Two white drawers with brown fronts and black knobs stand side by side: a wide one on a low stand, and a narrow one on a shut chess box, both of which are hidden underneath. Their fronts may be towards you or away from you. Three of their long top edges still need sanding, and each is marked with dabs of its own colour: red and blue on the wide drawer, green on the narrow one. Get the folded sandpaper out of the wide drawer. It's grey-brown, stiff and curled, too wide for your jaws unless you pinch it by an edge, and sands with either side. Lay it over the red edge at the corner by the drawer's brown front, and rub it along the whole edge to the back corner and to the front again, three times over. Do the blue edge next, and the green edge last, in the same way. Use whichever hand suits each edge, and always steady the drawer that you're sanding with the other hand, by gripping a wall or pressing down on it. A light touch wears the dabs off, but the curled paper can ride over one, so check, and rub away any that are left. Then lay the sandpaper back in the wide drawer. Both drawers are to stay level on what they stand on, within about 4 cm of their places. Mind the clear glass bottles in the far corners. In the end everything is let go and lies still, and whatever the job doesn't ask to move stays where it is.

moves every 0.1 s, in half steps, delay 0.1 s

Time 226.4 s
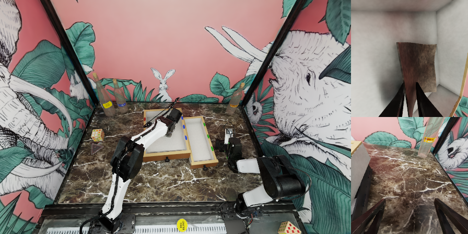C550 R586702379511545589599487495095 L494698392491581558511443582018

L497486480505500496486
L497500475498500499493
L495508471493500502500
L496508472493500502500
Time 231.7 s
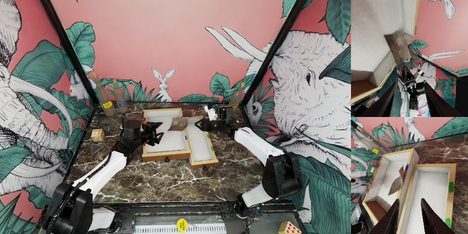C550 R537673383436559549576553537041 L491659367567528569485415550055

R467490507498494509500 L502490501
R466494512500494507500 L502494501
R468494513501494506500
R469488514504496505500
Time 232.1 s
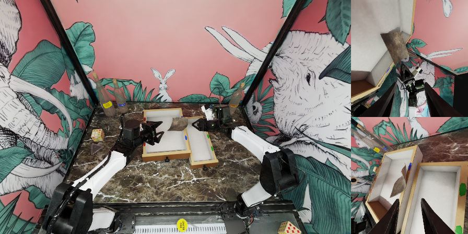C550 R534674384434559546575556536041 L491658367568526569484414548055

R474482515506496505500
R475482516506496505500
R477486517506498505500
R480488517505498504500
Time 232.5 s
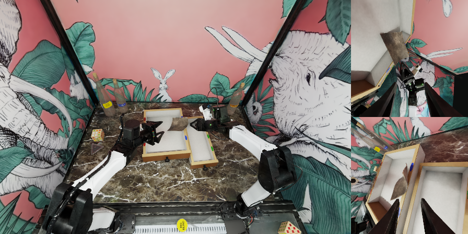C550 R531675384433559545574557536041 L491658367568526569484414548055

R482486514505498504500
R486484512506498502500
R489482512506498502500
R489480512508498503500
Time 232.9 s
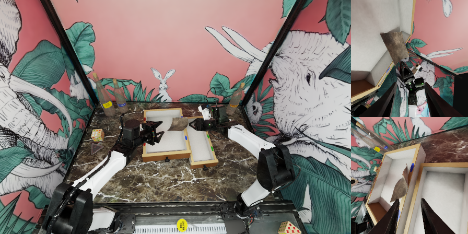C550 R530676385432559544574557536041 L491658367568526569484414548055

R489482512506498502500
R490486510506498502500
R494492505
hold
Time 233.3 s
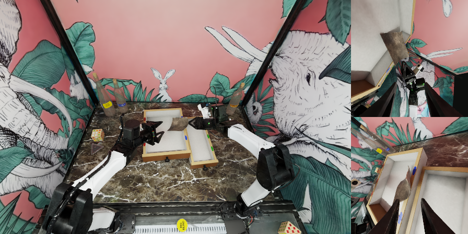C550 R529674386432557546573557538041 L491658367568526569484414548055

hold
hold
R491510506
R480518513
R474524518
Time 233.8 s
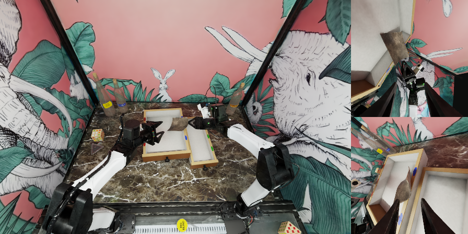C550 R528674387431557546573557539041 L491658367568526569484414548055

R474520521499500502500
R481512521
R488504519
R491502516
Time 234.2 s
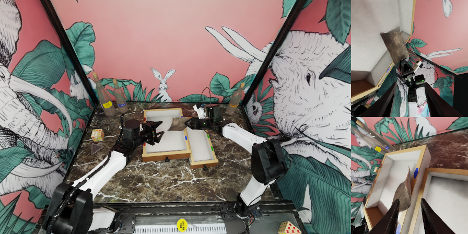C550 R524679389430557544572558539041 L491658367568526569484414548055

R490504513
R490506513
R490508513
R493506512500502500493
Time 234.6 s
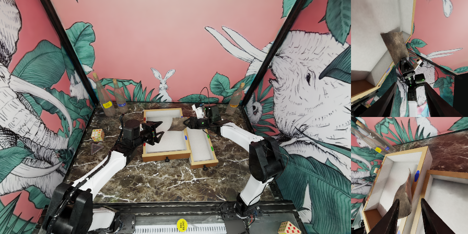C550 R522680391430557544571558539041 L491658367568526568484414549055

R494506511500502500493
R497502508
R499500504
hold
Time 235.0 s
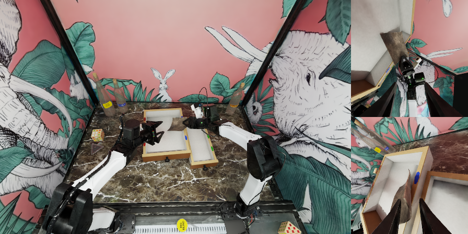C550 R521681392430556544571558539035 L491658367568526569484414548055

R502500504
R502500504
hold
hold
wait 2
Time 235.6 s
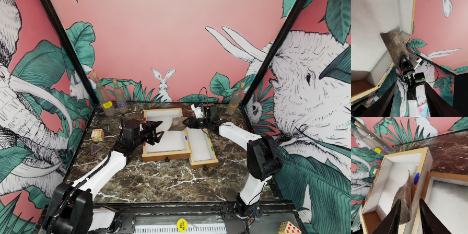C550 R521680392430556544572558539035 L491658367568526569484414548055

hold
R499500502500500500466
R497498500500500500466
R497498500500500500487
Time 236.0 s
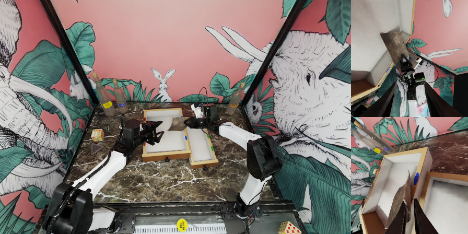C550 R521680392430556545572558539008 L491658367568526569484414548055

hold
R500500497
R500498497
R500488497
R498478496
R491456488500500503499
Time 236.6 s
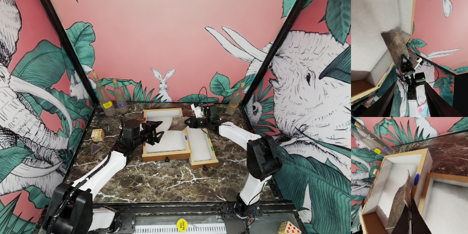C550 R521680393431556545572558539002 L491658367568526569484414548055

R486440479499502504499
R475428466500506513499
R469410459503510522499
R469408459505514529499
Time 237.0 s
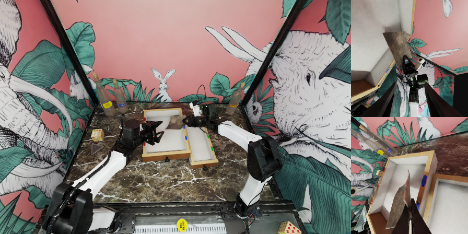C550 R517674391429555545571560538002 L491658367568526569484414548055

R469420461506516532499
R482448474503516525499
R492464487503514520499
R504472495502510514499
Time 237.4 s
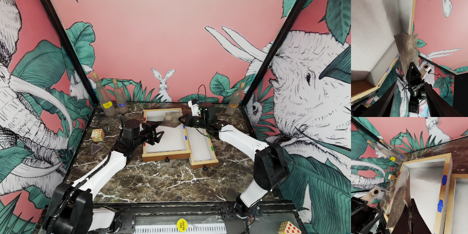C550 R510664385425544549564568536002 L491658367568526569484414548055

R510476497503508510499
R509478494505504506499
R510482493505504504499
R510484490505502504499
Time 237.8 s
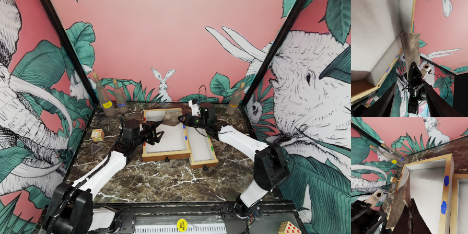C550 R510663386425542551562571533002 L491658367568526569484414548055

R510484490505502504499
R509484492
R505488496
R503496500
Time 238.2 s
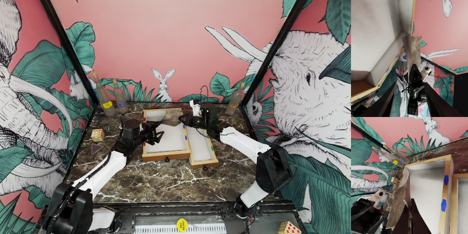C550 R511661385425540553562571534002 L491658367568526569484414548055

R502504501
R502506501
R502506501
R500506500
R500506500
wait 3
L506504505
L513508512
L526514525503500500500
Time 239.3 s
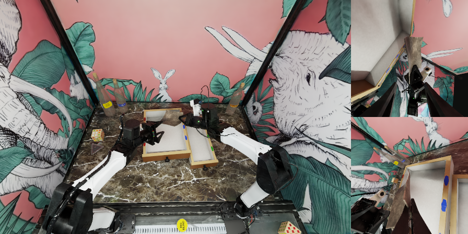C550 R511661385425539553561571535002 L491658367568526568484414549055

L533514533
L537508531507500498500
L525496519508500496500
L521490519508498496500
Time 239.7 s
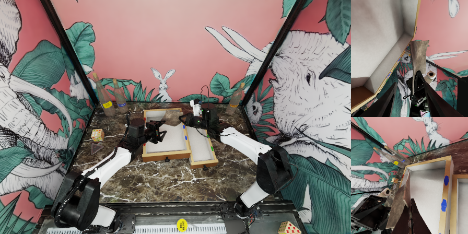C550 R511661385425539553561571535002 L494663372568528568485414550055

L520490517508498496500
L522496517505498496500
L521500516
L519500515
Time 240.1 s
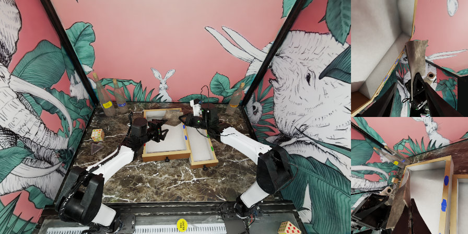C550 R511661385425539553561571535002 L497663374567526569485413548055

L516496512504500495500
L517496510504500495500
L517498510504500495500
L517496508
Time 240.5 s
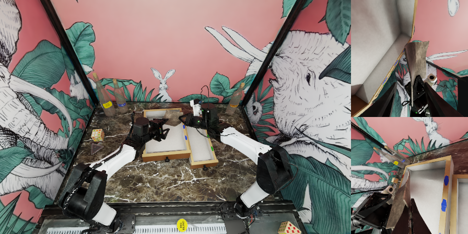C550 R511661385425539553561571535002 L498664376567526570485413547055

L512494504
L509492502
L509492502
L509494502
